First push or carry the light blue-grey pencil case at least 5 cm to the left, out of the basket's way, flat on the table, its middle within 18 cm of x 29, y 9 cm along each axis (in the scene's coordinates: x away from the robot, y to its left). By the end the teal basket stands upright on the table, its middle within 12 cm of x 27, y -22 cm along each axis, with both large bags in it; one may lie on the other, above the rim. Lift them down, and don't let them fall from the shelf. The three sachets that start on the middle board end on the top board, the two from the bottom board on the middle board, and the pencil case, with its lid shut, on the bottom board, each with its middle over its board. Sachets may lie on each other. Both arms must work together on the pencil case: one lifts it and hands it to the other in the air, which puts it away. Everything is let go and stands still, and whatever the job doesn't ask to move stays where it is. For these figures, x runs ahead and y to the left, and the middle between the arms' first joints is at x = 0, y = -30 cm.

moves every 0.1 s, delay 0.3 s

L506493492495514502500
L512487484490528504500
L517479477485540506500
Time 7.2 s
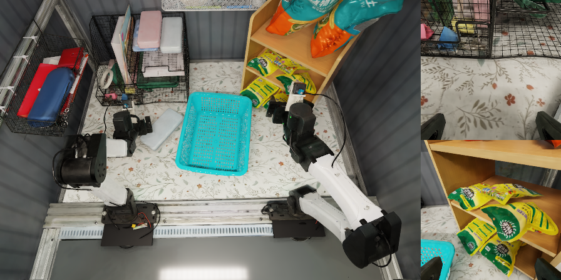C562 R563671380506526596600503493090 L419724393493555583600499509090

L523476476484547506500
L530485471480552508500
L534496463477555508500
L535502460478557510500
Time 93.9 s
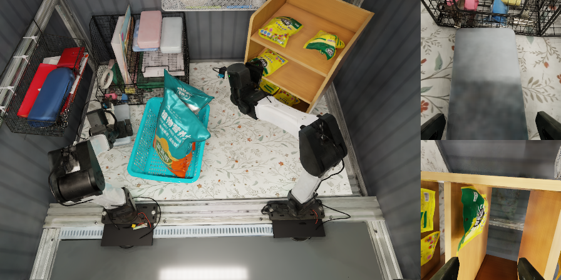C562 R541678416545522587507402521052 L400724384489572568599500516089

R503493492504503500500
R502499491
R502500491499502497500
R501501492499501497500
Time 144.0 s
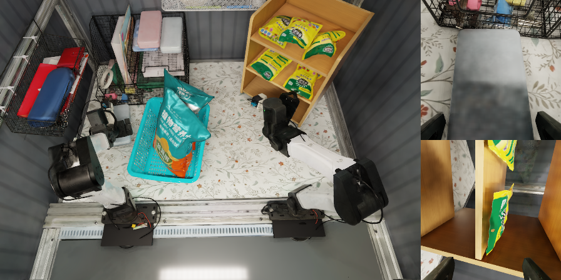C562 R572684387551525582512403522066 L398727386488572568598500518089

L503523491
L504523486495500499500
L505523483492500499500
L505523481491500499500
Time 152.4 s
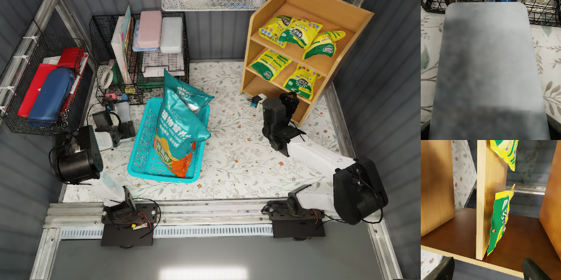C562 R572684387551526582512403523066 L399733388487574566598501518089

L501499500500500498484
L501499500500500498484
hold
R491491495502491500500 L502491492
R482482491505482499500 L503483483
R474471486507474499500 L505472477
R470461487510471500500 L506462480
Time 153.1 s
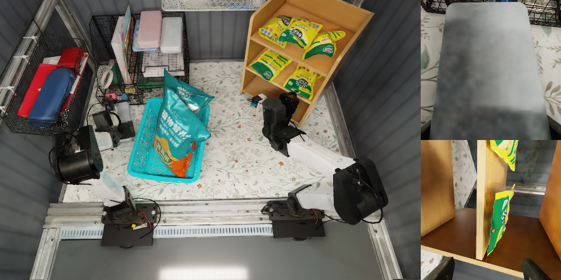C562 R571684387550526582512403523066 L399733387487574566598501518087

R467460488510469499500 L506442487506501500490
R465465488508468497500 L504425493510501501490
R464470487507466496500 L503408498514502503490
R463472486507466496500 L502397502516503503490
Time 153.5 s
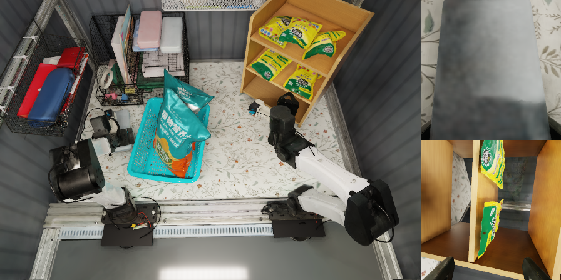C562 R564676381527519594508402518066 L401731373489582556598500520087

R464476485505465496500 L503393505516505503490
R465479484505466496500 L504394503515507503490
R466480484504466497500 L507396502514510502490
R465477483504465498500 L509396502514512502490
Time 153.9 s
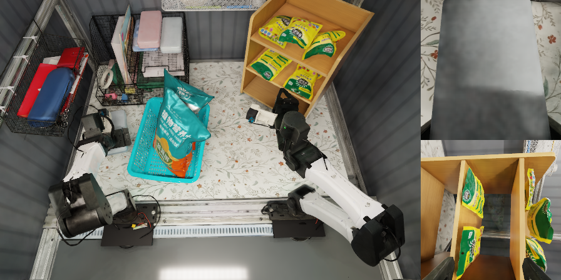C562 R555667378499512599503401512066 L403715366489582556598499520087

R466474483505464499500 L511395503515515503490
R466471482506463500500 L513394503515516503490
R465471480506462500500 L515395503515518503490
R465473478505462501500 L516398502515519503490
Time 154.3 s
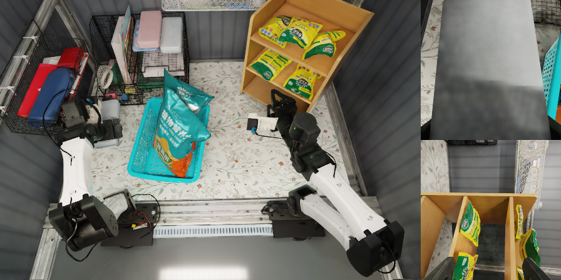C562 R547664374470511595499401511066 L404692363494582556599497515087

R465474477505462501500 L529406501515525502490
R467478478504462501500 L542412499515531502490
R468477477504463501500 L558431501515538501490
R470474477506463501500 L569447502516542501490
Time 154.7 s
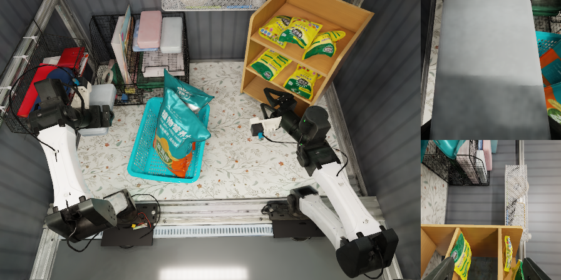C562 R538657370437507578499400508066 L407665361504582557600496499087

R472471475507463502500 L574463503516544500490
R474473476507464502500 L573467505518544499490
R476474476507465502500 L571465509520543498490
R477474475507465503500 L571463511522542496490
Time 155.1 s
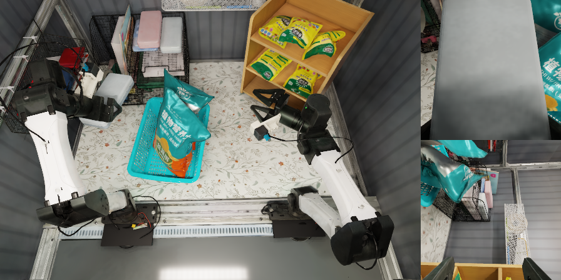C562 R529655367414507551498401510066 L425656359527583549592492463087

R485479480507474502500 L572462512522542494490
R492484484506484501500 L573463512522542492490
R497487487506491501500 L574463511521542491490
R498489491505495501500 L575463509521542490490
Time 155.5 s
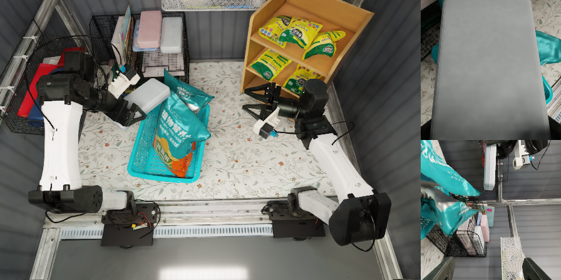C562 R523651364404504526498400509066 L443657358545583533572489432087

R499490493505497501500 L575463508520542488490
R499491495504498500500 L575464506519542487490
R500492496503498500500 L553466503517530487490
R500493497 L531468496513518488490
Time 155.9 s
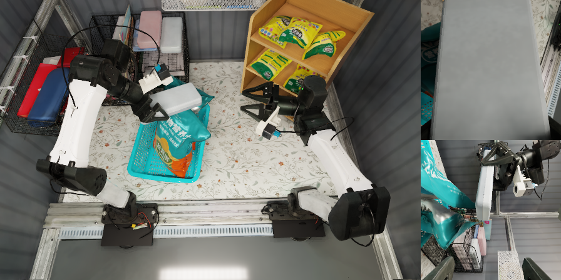C562 R521649361402503517498400506066 L464657360556582512538487408087

R501498498 L511469488510509489490
R501501499 L506467488509506490490
L505467488509505490490
L505467489509504490490
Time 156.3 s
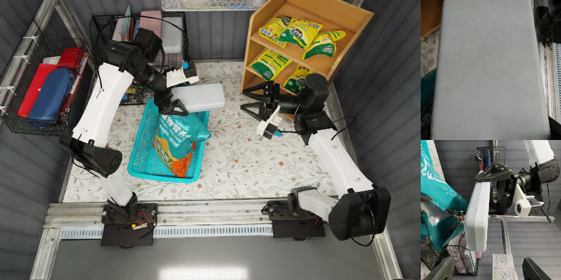C562 R521647360401502515499400503066 L479657364561579501511493401087

L505471489507503491490
L503478491505502493490
L502487495503501496490
L502496499
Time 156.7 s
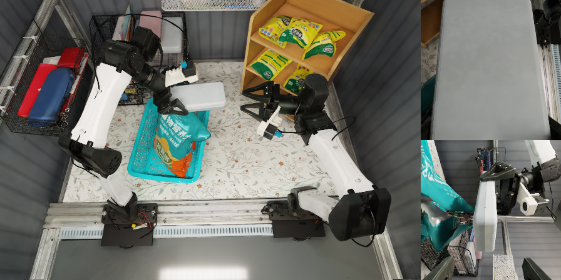C562 R521647360401502515498400503066 L480653362564576502508496400087

L502502502
L501504503
L501503503
L500503503
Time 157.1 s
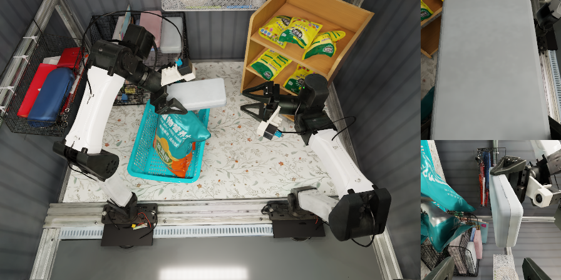C562 R521647360401502515498400503066 L480647360568573504506500400087

L501503503
L500503503
L500503503
L500503503
L501503503
R491492501500501498500 L501503503
R482485501500501497500 L500503503
R477483502500501496500 L500502503
R477489506499503496500 L500502502
R479503511496504496494 L500501502
R479508513496504497494 L500501502
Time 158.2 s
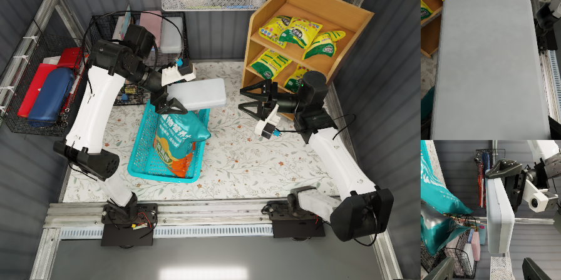C562 R518643358401503513497400501066 L480648360568573504506499400087

R480508513497504498493 L500500502
R480505512499503498500
R480502511500503499495
R480500510
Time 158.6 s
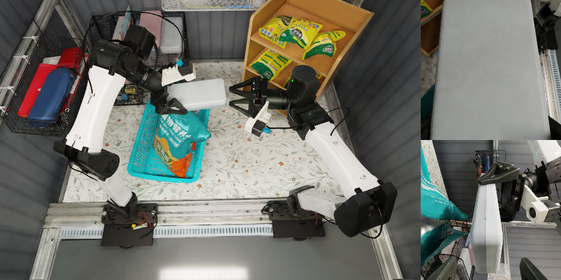C562 R510642359401506514494400503059 L480648360568573504506499400087

R486500509
R492498508
R496496508501502501465 L501499502
R497496506501501501465 L501499502
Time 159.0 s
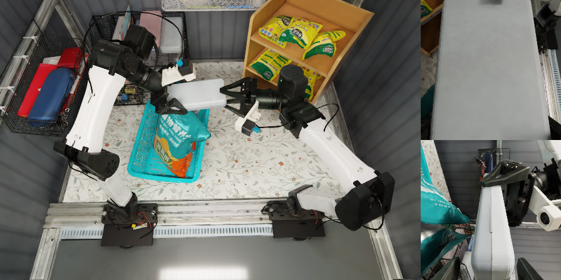C562 R504644360401508514492400504055 L480648360568573504506499400087

R497497505501501501481 L501499502
R497498505500501501488 L502498502
R497498504500501501488 L502498502
R498498504500501501488 L502498502
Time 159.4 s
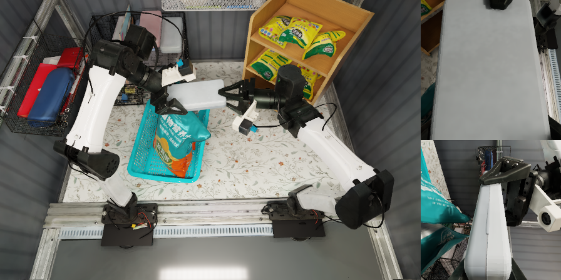C562 R504643361402508515493400503033 L480649360567574503507499400087

R498498503 L502498501
R499498502 L502498501
R499497501 L503498501
R500497501 L503498500
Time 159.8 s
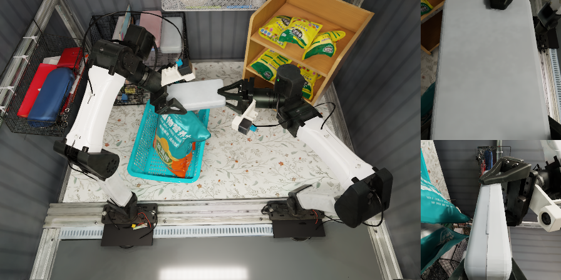C562 R504643361401508515493400503033 L480649361567574504507499400087

R500498501 L503498500
R500498501 L503498500
R500498501 L503498500
R500498501 L503498500
R500498501 L503498500
R500498500 L503498500
R500498500 L503498500
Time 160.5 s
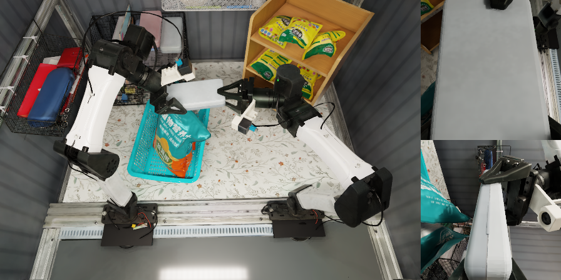C562 R504643362401507516493400503033 L479649361567574504508498400087

R500498500 L503498500
L503498500
R500498500 L503498500502502499514
R500498500 L502498500
L503498500
L499500498
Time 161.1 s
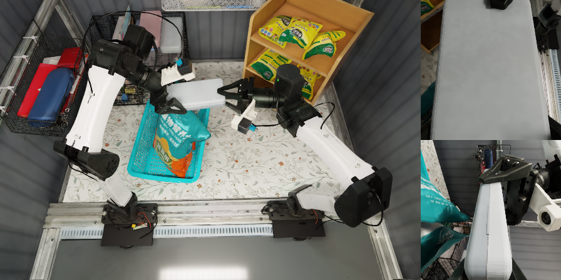C562 R504643362402507516493400503033 L479649361567574504508498400087

R502500498502498499490 L496502497
R502500498502498499490 L496502497
R501500498502498499490 L488493496498500496500
R501501498502498499490 L480484496499499490500
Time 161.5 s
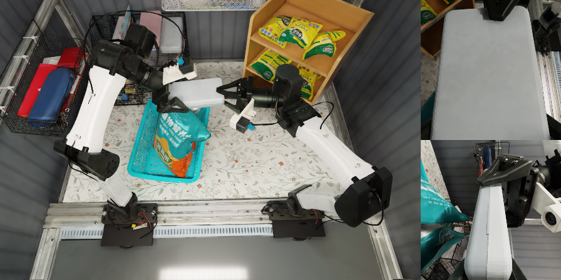C562 R503643362402507517494400505033 L481648362569572506507501400089

R501501498 L473477496500497485500
R501502498 L469473493501495484500
R500503496 L464475490503488485500
R500502496 L461479489504483486500
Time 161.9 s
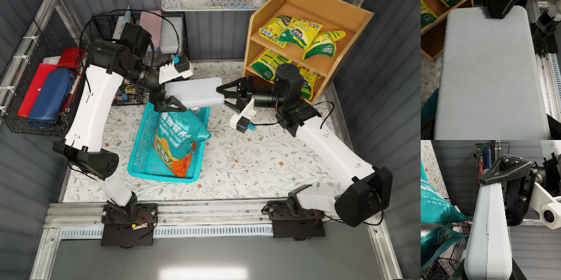C562 R503642363402507518494400503033 L477645363574567505508499400090

R512503501500507500490 L459486490505477488500
R524503507500518501490 L460487494506474489500
R535503511500527501490 L460490499505472490500
R540502513500532501490 L459491503504471491500
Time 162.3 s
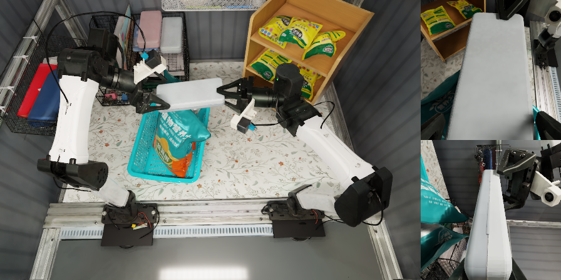C562 R503643362402508516493400503033 L464640360580556519524499403090

R541503517499534501490 L458493505503471491500
R542508520497535501490 L458494504503470491500
R542516522495536501490 L472495504502479494500
R542519522495537501490 L486495503502488496500
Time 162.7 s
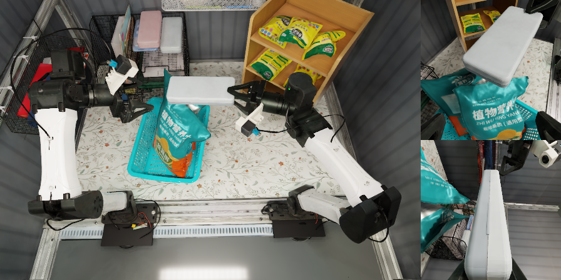C562 R514642363408506539494400500033 L451638358575548546552501414090

R541523520495537502490 L495496505501495498500
R540526518496538502490 L496501505499497498500
R536531514496537502490 L497502504
R534535512496538502490 L497502503
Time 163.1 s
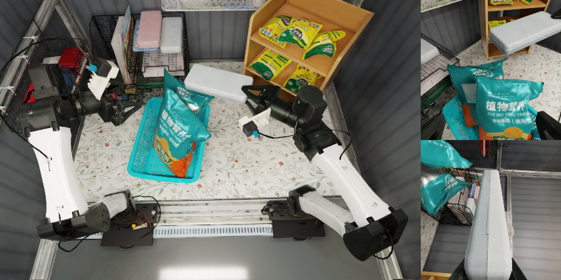C562 R525646367425508566493400504033 L444636358569543559565500424090

R533542510496539503490 L497502503
R533546509497540503490 L497501502
R533547508499541504490 L498501501
R534544507501542505490
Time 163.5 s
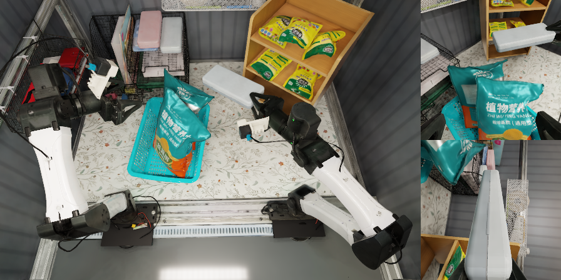C562 R531659368447515583491401513033 L444637358569542559565498424090

R534542506503543506490
R534541504503543508490
R534542502504543508490
R534541500505543509490
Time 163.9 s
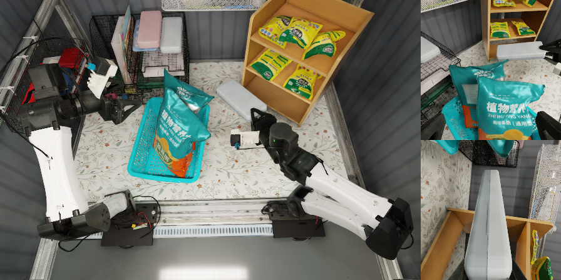C562 R534677367471523593489403521033 L444637359569542559566498425090

R534540498506543510490
R532540496507542510490
R527522495508532510490
R520501496510522509490
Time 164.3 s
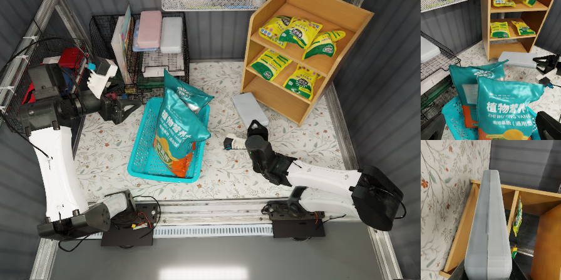C562 R539697368505529596491405529033 L444637359569542559566498425090

R515486497512514509490
R512486497510511505490
R510489497508508503490
R509490497507507502490
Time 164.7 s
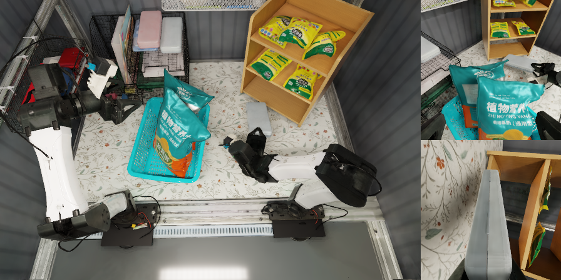C562 R544708367527530592503405530033 L444637359569542559566498425090

R508491497506506500490
R507493498505505500490
R506495498503503499490
R504497499
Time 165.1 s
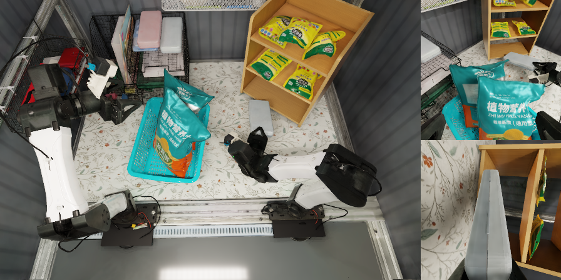C562 R545706367530527591507404525033 L444637359568543559566498425090

R502499499
hold
R500502500
R500502500
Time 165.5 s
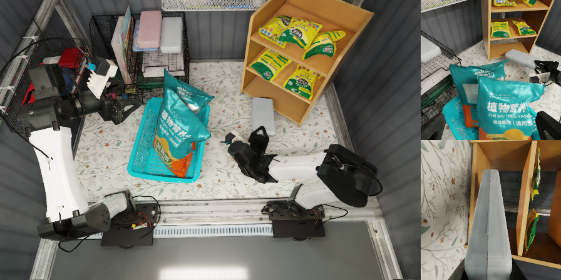C562 R546704367533524591508403522033 L444637359568543559566498425090

R500502500
R500502500
R500502500
R500502500
R500502500
hold
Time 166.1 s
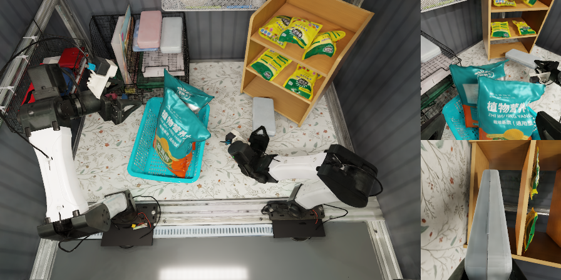C562 R547704367533523591508403522033 L444637359568543559566498425090

hold
hold
R507505513501504500490
R515508525501509500490
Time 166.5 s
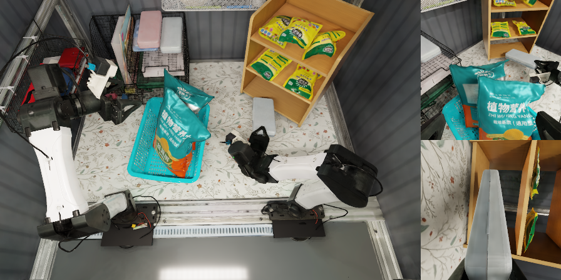C562 R547704367533523591507403522033 L444637359568543559566498425090

R525512542503515499490
R528513551504518499490
R523508554506516500490
R516501555509514502490
R513499552511511502490
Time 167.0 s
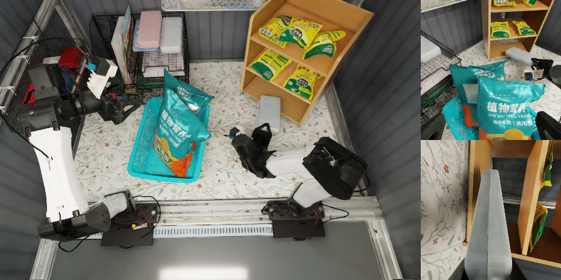C562 R554709374545523586506403522033 L444637359568543559566498425090

R514502550510509501490
R515505546509508499490
R514505544509507499490
R509504535508505500490
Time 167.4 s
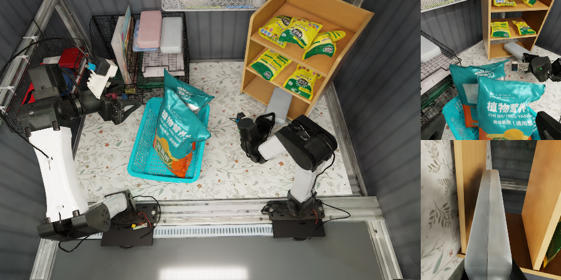C562 R562713389560518578507402517033 L444637359568543559566498425090

R506504526507502501490
R504506518505500501490
R503510515503499501490
R501509512502499501522
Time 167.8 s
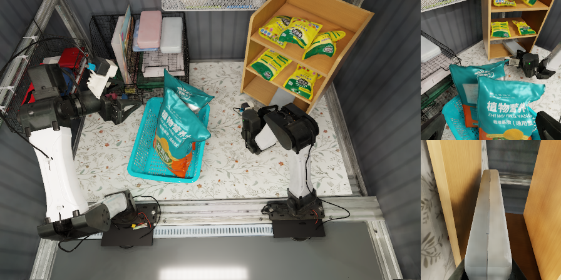C562 R568717401568512572506401511033 L444637358568543559566498425090

R499505509502498501522
R498502508502498501516
R498504507
R499505506
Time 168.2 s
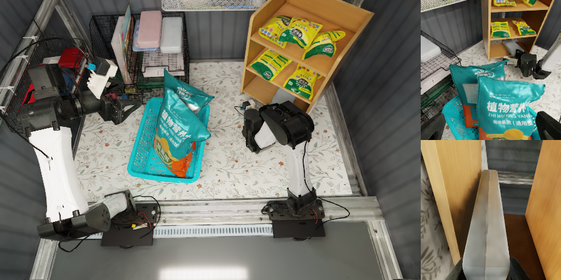C562 R569719403569510572506401509045 L444637358568543559566498425090

R499506506
R499509504497498503500
R499511502494499505500
R498513500492499507507
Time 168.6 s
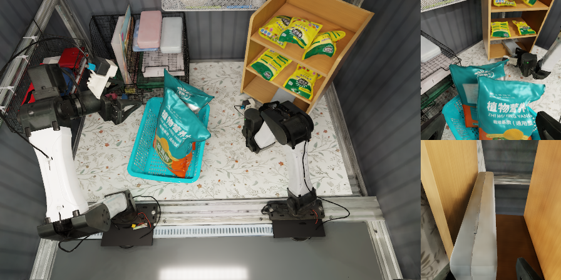C562 R568718404568510573506400507053 L444637358568543559566498425090

R498510499492500509507
R499503499495500508500
R500501499497501505500
R501501497498501503500
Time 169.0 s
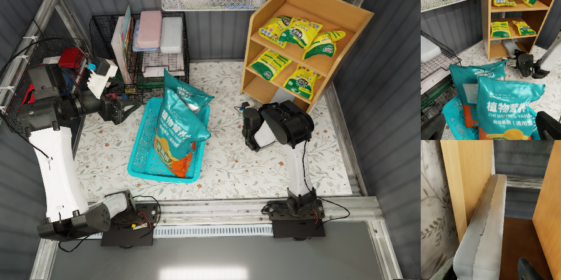C562 R568723405566518573510402515060 L444637358568543559566498425090

R501500497
R501497498
R501496499
R500496499
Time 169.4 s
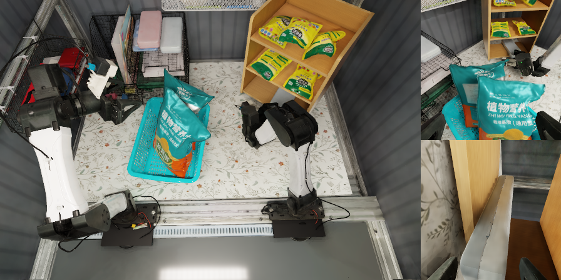C562 R568724405566522572513402517060 L444637358568543559566498425090

R500496500
R500497500
R500498500
hold
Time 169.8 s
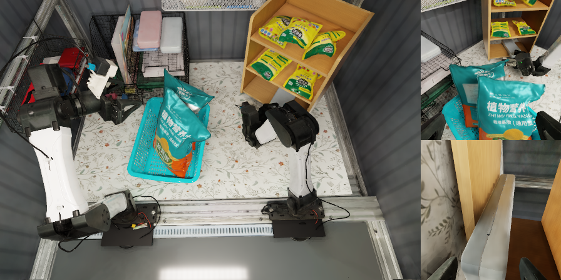C562 R568724404566523571515403518060 L444637358568543559566498425090

hold
R491499491
R483499482
R478495473500499500500
R475494466498497499500
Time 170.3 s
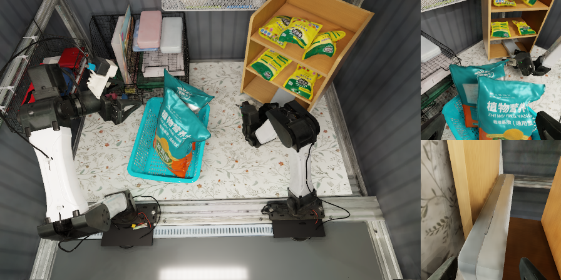C562 R568724404566523571515403517060 L444637358568543559566498425090

R480481459495492500500
R484468456493488501500
R485457453491484502500
R482455454489480502500
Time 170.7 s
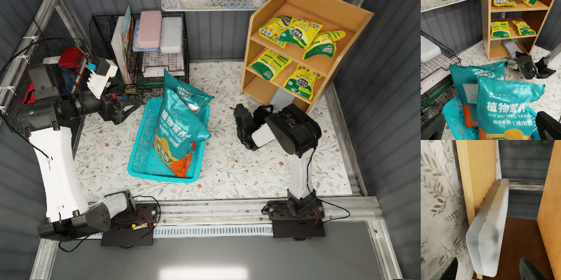C562 R559719397561524575517403517060 L444637358568543559566498425090

R487480467488485499500
R495507479487491495500
R500527489486496492500
R500526493489497492500
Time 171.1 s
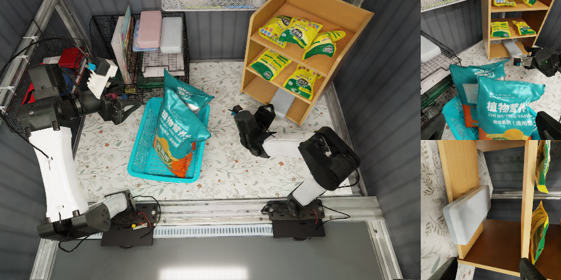C562 R554700386547527584522404518060 L444637358568543559566498425090

R499519495493498495500
R499516496495498496500
R499513496496499496500
R499508497497499497500
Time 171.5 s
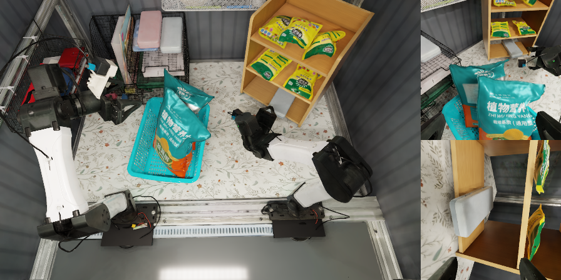C562 R554700383544532584519405526060 L444637358568543559566498425090

R499502499
hold
hold
hold
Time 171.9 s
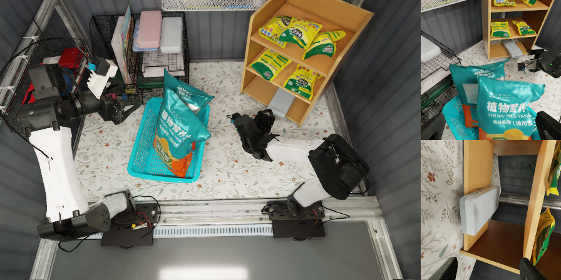C562 R554704382544534583515406531060 L444637358568543559566498425090

hold
hold
hold
hold
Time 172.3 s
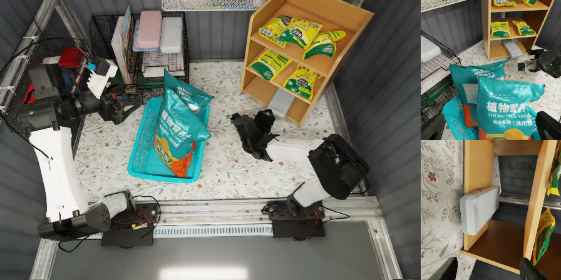C562 R554704382544534583515406531060 L444637358568543559566498425090

hold
hold
hold
hold
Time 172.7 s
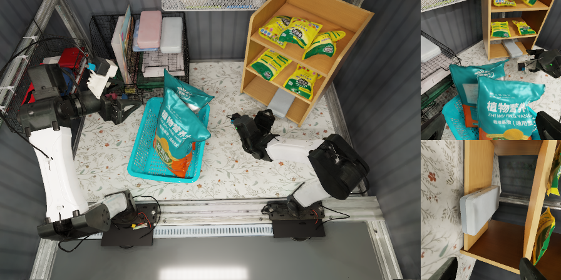C562 R554704382544534583515406531060 L444637358568543559566498425090

hold
hold
